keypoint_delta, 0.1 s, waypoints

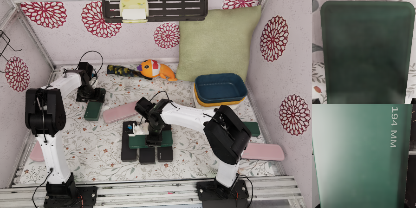R -25 783 359, -20 98 -1, -4 0 100, 69. L -324 804 585, 2 98 21, 100 0 -6, 92. Camera 838, 0 82 57, 100 0 0

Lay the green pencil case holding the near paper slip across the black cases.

R497515503500499488499500506 L503520495459502499538500494
